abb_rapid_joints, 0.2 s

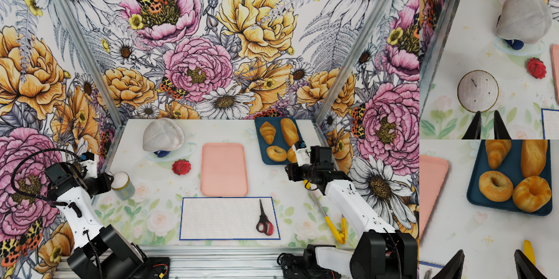R joints -2 72 47 -25 -8 -9, 339 -295 139, 66 11 -75, 17 -99 0, 59. L joints 46 70 58 -49 35 24, 265 437 186, 68 -14 -72, 10 -95 28, 16. Camera -131 53 886, 65 0 -76, 0 -100 -1
T_ROB_R: MoveAbsJ [-2.3,71.8,47.3,-24.8,-7.9,-8.8], vmax, fine, tool0;
T_ROB_R: g_MoveTo 58.8;
T_ROB_L: MoveAbsJ [45.8,70.3,57.6,-49.0,34.9,23.6], vmax, fine, tool0;
T_ROB_L: g_MoveTo 15.5;

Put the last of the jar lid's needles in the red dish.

T_ROB_R: g_MoveTo 59.6;
T_ROB_L: MoveAbsJ [48.7,72.1,57.1,-46.2,39.3,26.9], vmax, fine, tool0;
T_ROB_L: g_MoveTo 16.1;
